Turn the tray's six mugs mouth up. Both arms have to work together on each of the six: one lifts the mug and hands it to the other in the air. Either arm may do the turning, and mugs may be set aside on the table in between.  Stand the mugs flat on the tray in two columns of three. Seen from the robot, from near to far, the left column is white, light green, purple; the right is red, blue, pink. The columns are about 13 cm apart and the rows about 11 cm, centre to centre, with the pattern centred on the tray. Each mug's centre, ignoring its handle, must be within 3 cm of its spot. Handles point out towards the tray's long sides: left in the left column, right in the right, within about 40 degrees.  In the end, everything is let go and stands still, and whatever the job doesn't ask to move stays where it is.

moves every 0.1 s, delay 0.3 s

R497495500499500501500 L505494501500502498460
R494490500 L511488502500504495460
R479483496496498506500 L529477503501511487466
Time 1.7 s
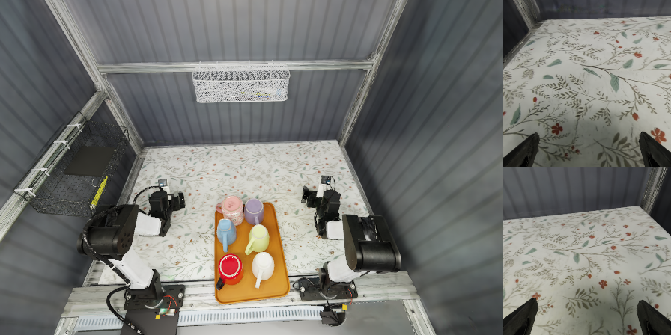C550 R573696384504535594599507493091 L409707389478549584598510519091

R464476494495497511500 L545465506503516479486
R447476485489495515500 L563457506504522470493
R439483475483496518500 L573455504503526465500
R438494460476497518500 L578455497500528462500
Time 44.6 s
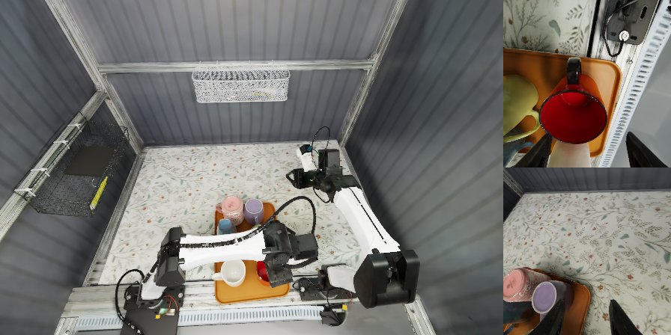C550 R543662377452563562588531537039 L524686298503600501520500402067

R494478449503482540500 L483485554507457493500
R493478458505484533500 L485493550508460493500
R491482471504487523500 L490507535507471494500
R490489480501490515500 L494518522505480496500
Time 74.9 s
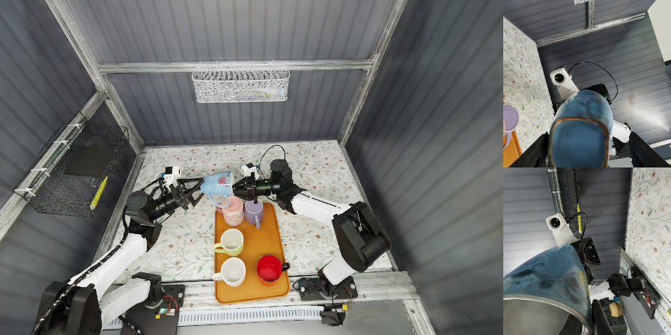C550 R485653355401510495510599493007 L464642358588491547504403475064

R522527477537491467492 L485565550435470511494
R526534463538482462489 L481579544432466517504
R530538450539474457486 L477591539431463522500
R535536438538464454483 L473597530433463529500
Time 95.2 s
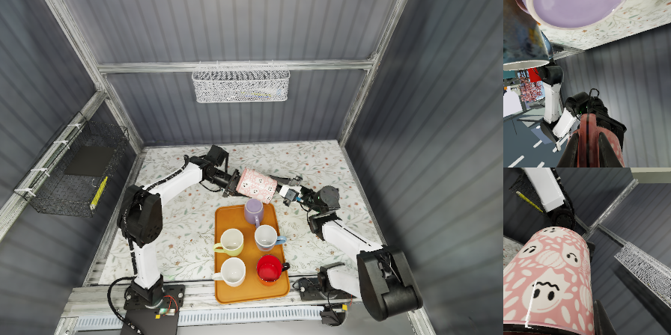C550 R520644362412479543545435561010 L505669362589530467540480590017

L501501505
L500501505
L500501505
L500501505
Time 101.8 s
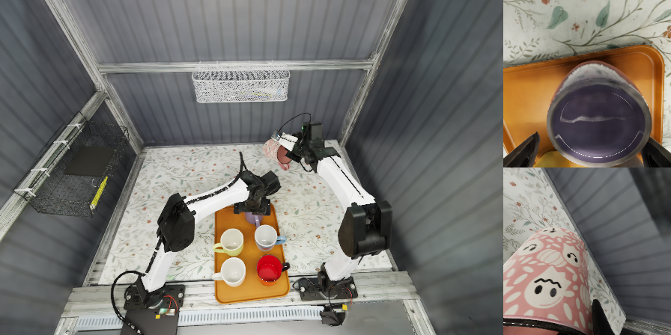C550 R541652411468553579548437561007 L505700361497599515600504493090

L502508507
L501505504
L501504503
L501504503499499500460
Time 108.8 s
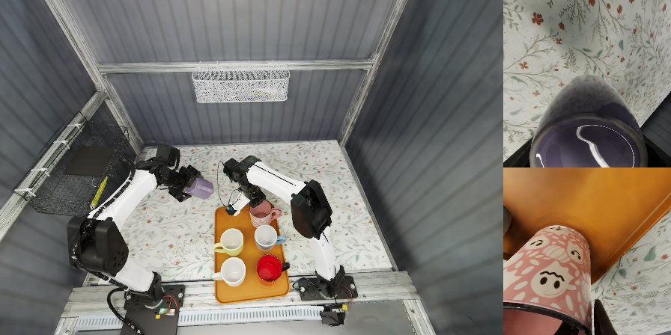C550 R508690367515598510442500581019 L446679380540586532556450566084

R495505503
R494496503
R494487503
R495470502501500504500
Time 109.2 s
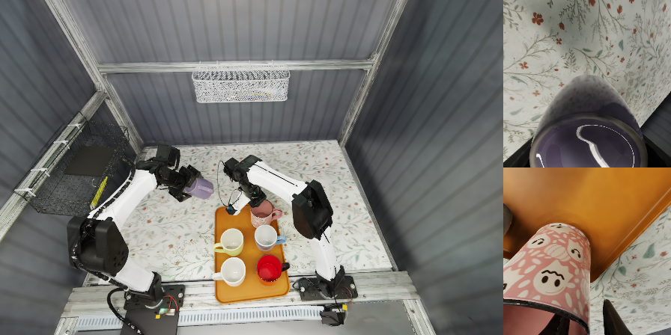C550 R508690367515598511442500582027 L446679380540586532556450566084

R499461498500501506500
R497460498501503515510
R496459499503506524510
R492462500505507534506
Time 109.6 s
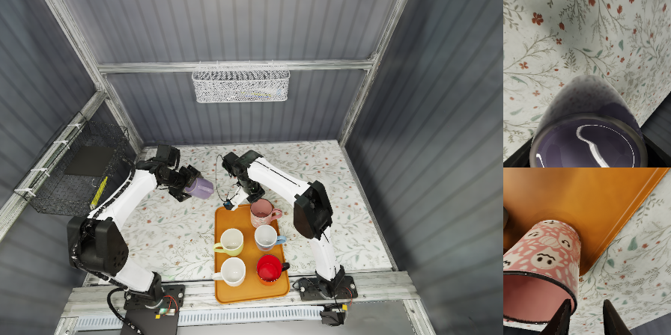C550 R505683370511598515443494582027 L446679380540586532556450566084

R488467505507508541500
R478473510507507546500
R469475516508506549500
R462471522508505552500 L504498499501500496490
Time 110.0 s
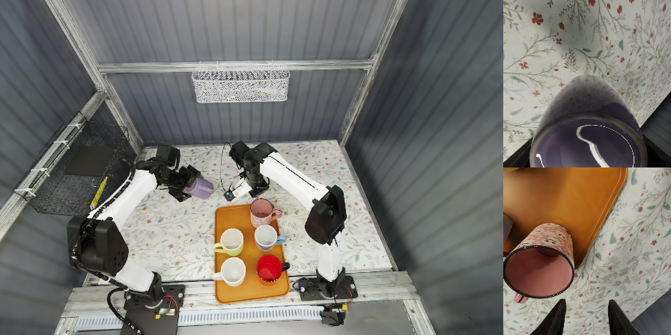C550 R506670369491598520450478584037 L446679380540586532556450566084

R459465525508504554500 L508497497502500491490
R459456527506503556500 L517492494504501480490
R460449526505501557500 L526484491507502471490
R464442523502497557500 L534466492511504461490
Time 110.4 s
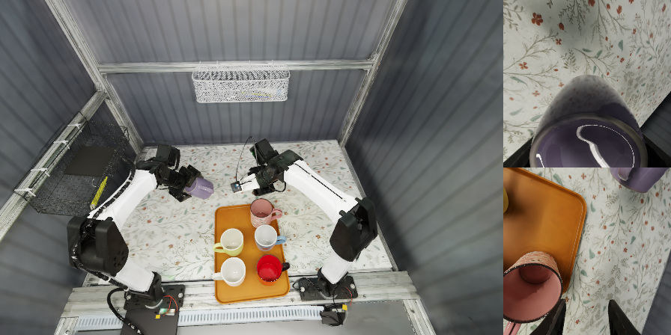C550 R505667370456586527472459587037 L446679380540586532556450566084

R469438520500494557500 L541450496514505455490
R476437514496488555500 L546435497515509451490
R483440509493483553500 L547426495514513449490
R491452502490477545500 L545419491511518452490
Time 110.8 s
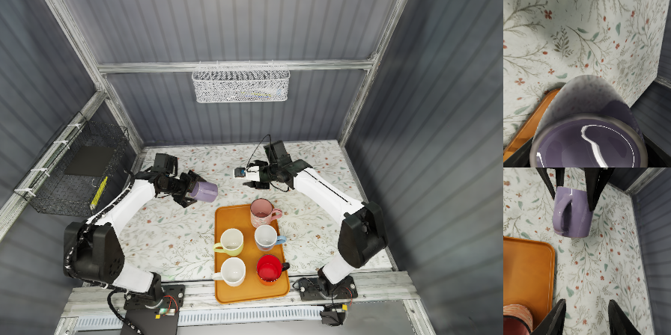C550 R498663376427561531498453588037 L450681377554578533545440566084

R497467496488473537500 L542416487510521455490
R502477490490474526500 L534424485509521465490
R504484486493477518500 L526438482507520473490
R504488486498483511500 L518457482505516483490
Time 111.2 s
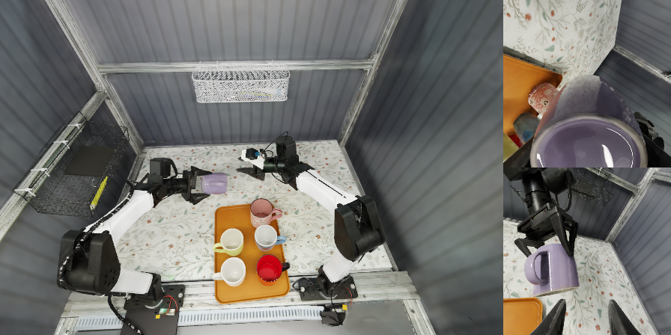C550 R493650383404518521514468594037 L463667377585540535514420559084

R504493488501488507500 L511472485504512489490
R503498492502493504500 L507483489503509494490
R503502495501496502500 L505489491503507496490
R503506498501497501500 L504492492503505497490
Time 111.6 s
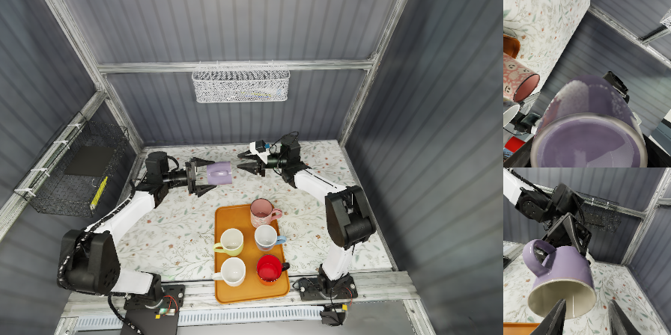C550 R493646383400502504503479598037 L470652376595517527500416554084

R503507499 L504492493503505498490
R503507500 L503494494503504498490
R502505500 L502497496502503499490
L501498498
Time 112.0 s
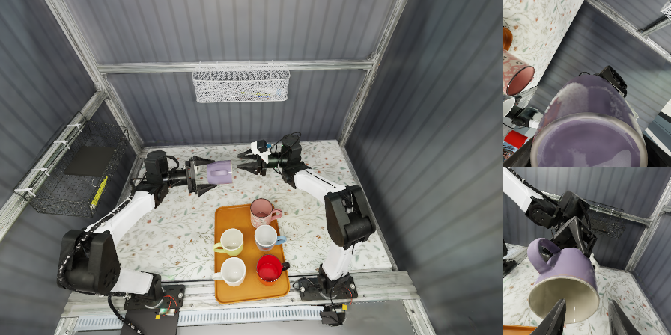C550 R493644381400499499499478598037 L471649375596513523499415553084

hold
hold
hold
hold
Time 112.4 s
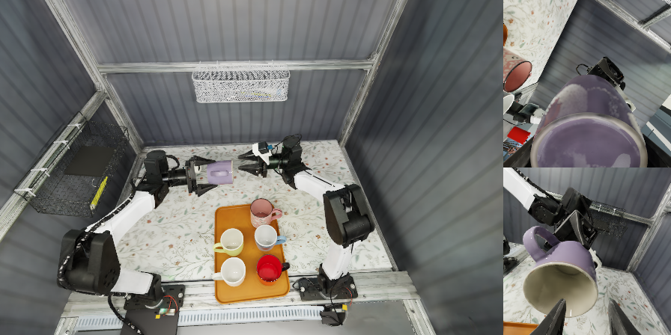C550 R493646381400498497497477597037 L472648373597511520499414551084

R491503505499500501500
R483506508498499502500
R472504507
R464496504
R466485501503500502500
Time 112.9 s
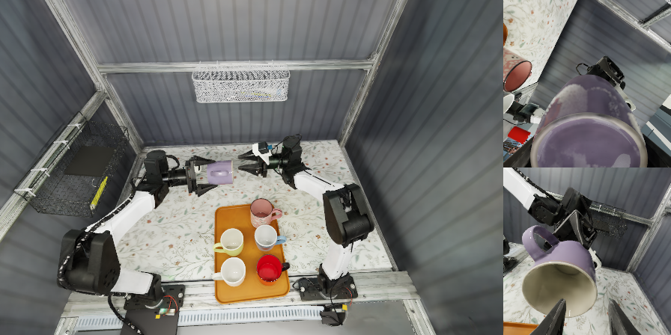C550 R493647381400498497497478598037 L472648373597511519499414551084

R472482503504501502500
R483487506503503502490
R490493507501503501490
R494495505500503501480
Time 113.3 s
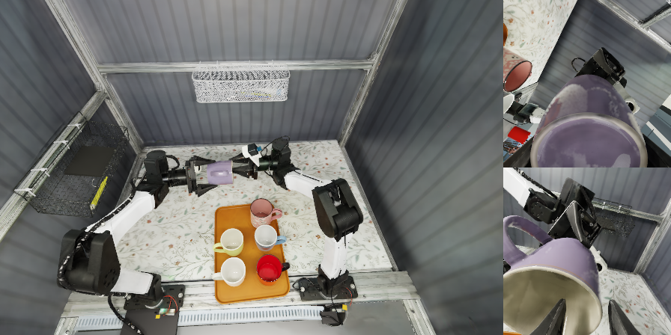C550 R485650381400498493494481598037 L472648373597511519499414551084

R494493504501502501485
R494492503501502501487
R494492502502501501494
R495493501502501501489
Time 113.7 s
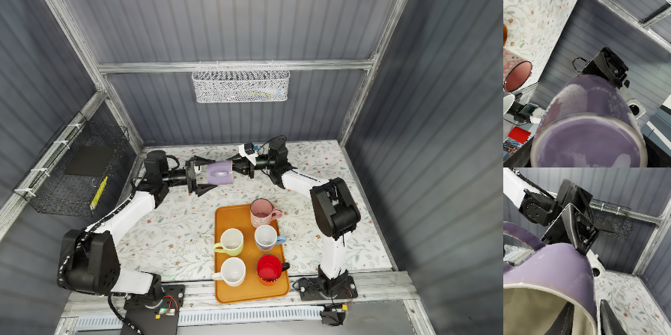C550 R482649382400497494495480598021 L472648373597511519500414551084

R495494499501500500493
R497495498500499500494
R497495497500499500494
R497495497500499500494
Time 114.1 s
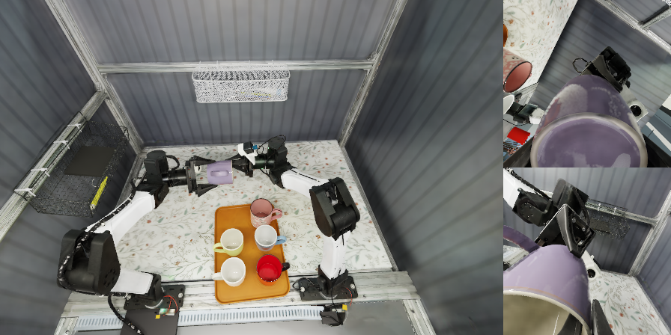C550 R481648383400497497497479598006 L472648373597511520499414551084

R498495497
R498496497
R499496497 L501501499
R499497497 L502501499
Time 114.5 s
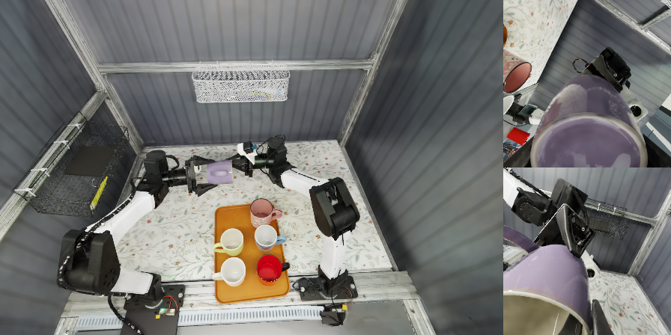C550 R481648384400497497497478598006 L471648374597511520499414551084

R499497497 L502501499
R499497497 L501501499
R499497497 L501501499
R499497497 L501501499500500500514
R499497497 L501501499500500500508
R499497498 L501501499500500500507
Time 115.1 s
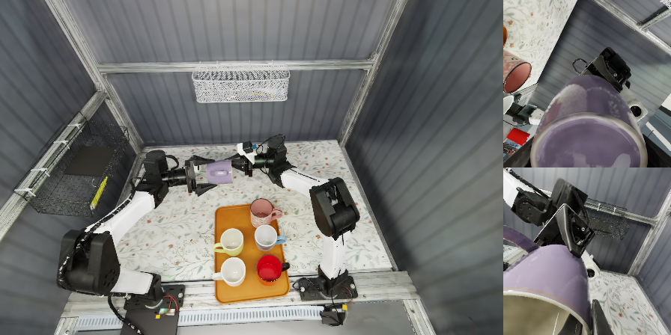C550 R481648384400497497497478598006 L471648374597511521499414551084

R504495501
R508496506504502502495 L498500502
R508496506504502502495 L498501502
R507496504504502502495 L489500501
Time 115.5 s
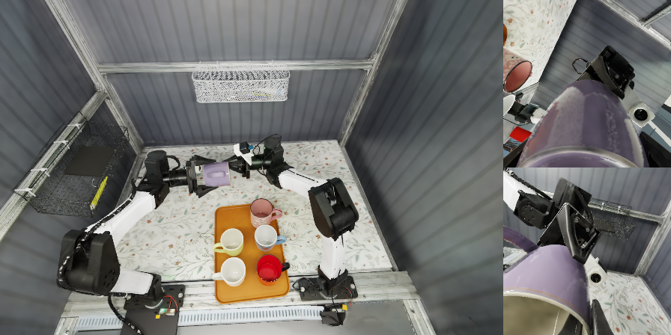C550 R478648381400498494495482598006 L472648373598511519500413550091

R506497504503502501495 L479500501
R508501504500503499495 L469500503504494506500
R511503504497504498495 L463500505509491512500
R504510507490508493495 L468502505515489522500
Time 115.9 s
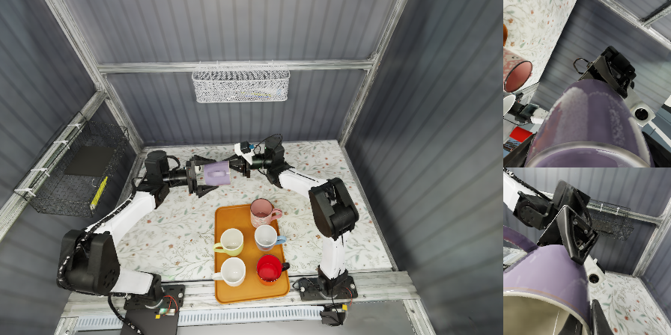C550 R479647382400497495496481598006 L471648373597511520500413550091

R497518510484512488495 L473503509520487530500
R487531511478517480495 L474511508522487537500
R481541512474521474495 L471520508521488541500
R480547503475521467495 L465525508520490545500
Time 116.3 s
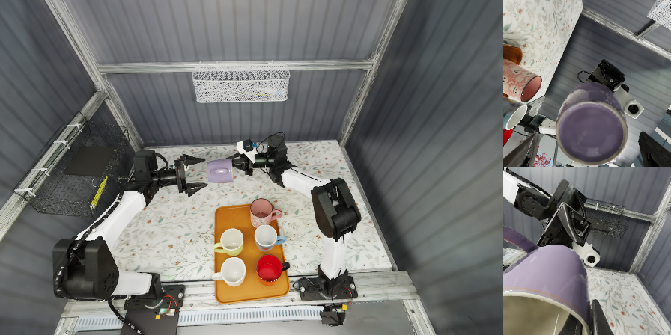C550 R481648384400499499499484599006 L461647375593520530506409542091

R484552494476520463495 L461524508520492547500
R495554487479517458495 L456522508520495548500
R503556483481515455495 L453519508519497549500
R511554479483512452495 L449516510518499550500
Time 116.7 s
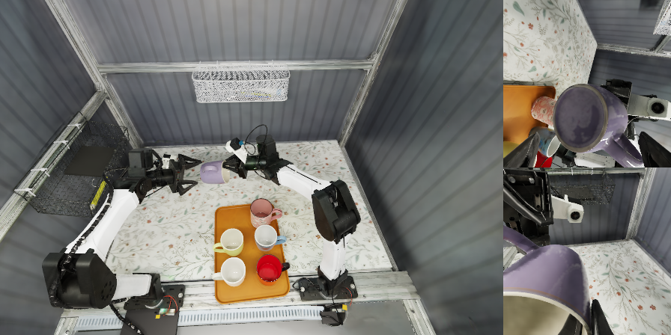C550 R476656386404524515517505598006 L453652377577544547536410525091

R516557475484510450495 L445514512518499550500
R523558471484507448495 L441511513516500551500
R528553468484505447495 L436509514515501551500
R532550466484503447495 L435509513512500550500
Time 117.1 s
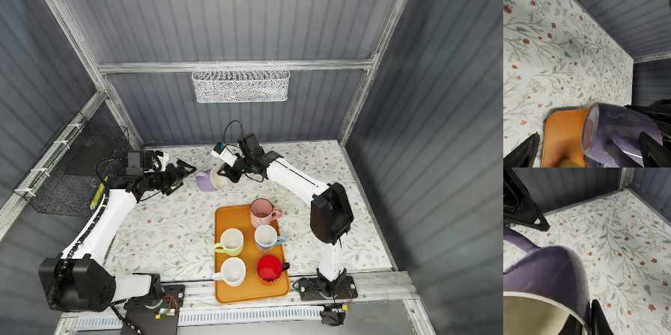C550 R473662382420556522533510594006 L444658379555562556568428514091

R536549463484501447495 L436509512509500548500
R537559458482499453495 L448507510506500539500
R538567456480499458495 L457505509505500532500
R536562460482499468495 L471501508504499521500
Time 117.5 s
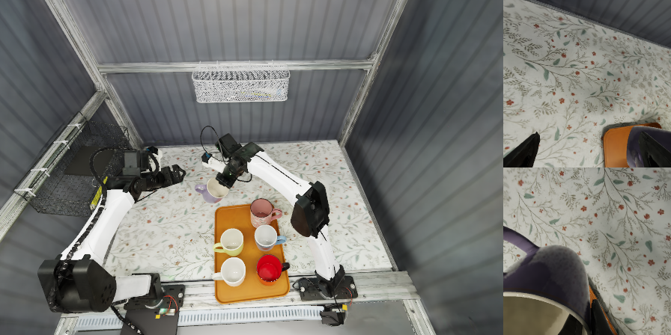C550 R475670377454586520543502590006 L429662382524572565594465504091

R529551468485499476495 L481500506503499513500
R521534476489499484495 L488499505502499507500
R515522481492498488495 L490499504502498504500
R512518483492498490495 L492499504501498503500
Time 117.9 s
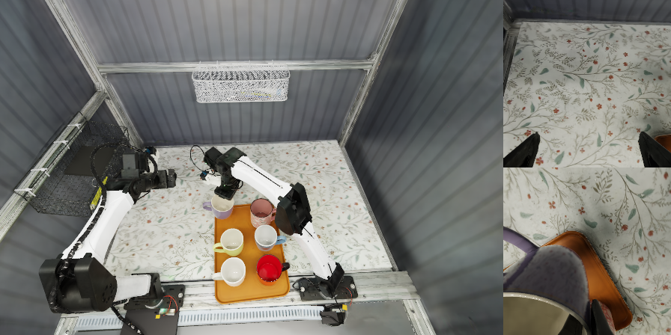C550 R480685368489599508543497590006 L417665383501574568600498501091

R512518483492498490495 L492499503501498503500
R512518483492498491495 L494500503
R512518483492497491495 L496500502
R511517484493497491495 L498500502
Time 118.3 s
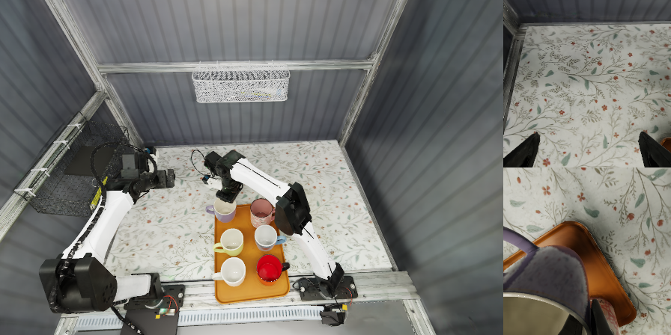C550 R482687367493599507544497590006 L416665384498573568600501501091

R509513488494498493495
R507507492496499495495
R505501496498499498495
R503499499
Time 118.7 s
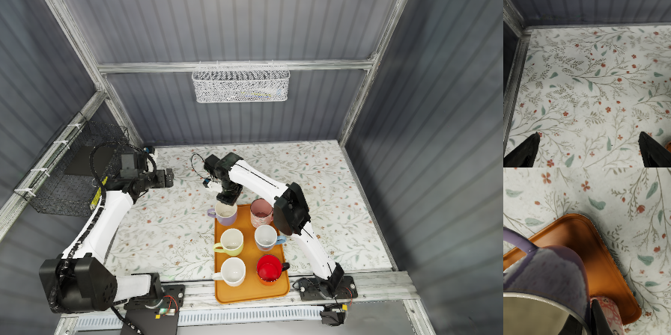C550 R483690365497600503543499590006 L414665384496572569600503502091

R502498500
R501498501
R501498501
R500498501
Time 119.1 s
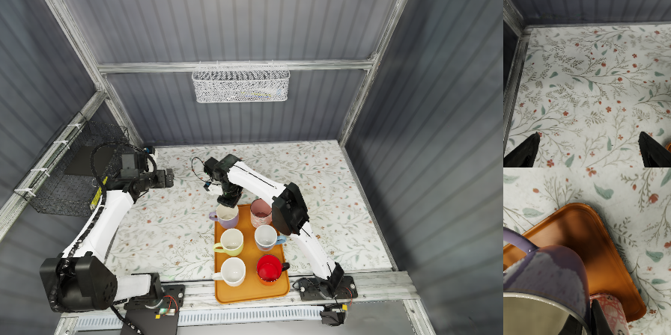C550 R484692363501600500543500590006 L414665384496573569600503502091

R500498500
R499497500
R499497500
R499497501
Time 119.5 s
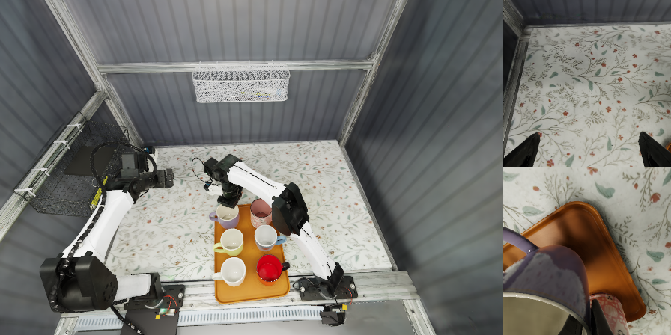C550 R485692363501600500542500591006 L414665384496573569600503502091

R499497501
R499497501
R499497500
R499497500
R499497501
R499497501
R499502501
R499506502
R499509502
R500510501
R499509501
R498507502
R498505502
R498505502
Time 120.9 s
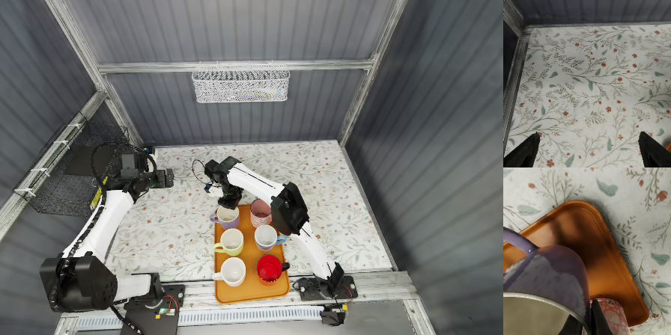C550 R485696363502600499542500591006 L414665384496573569600503502091

R499503501
R498499502
R498498502501500501523
R499498501501500501523
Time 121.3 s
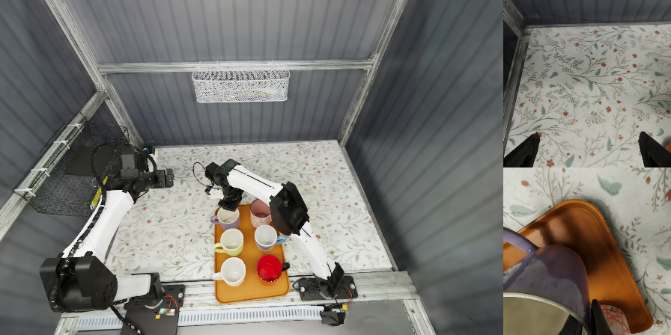C550 R485698363502600499542500591006 L414665384496573569600503502091

R499498501501500501517
hold
hold
R500503500
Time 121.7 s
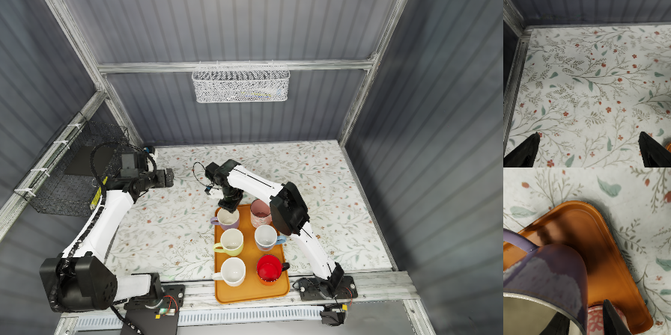C550 R485698363501600500542500591027 L414665384496573569600503502091

R500494500
R501484500
R505465504503503502500
R510452508505506505500
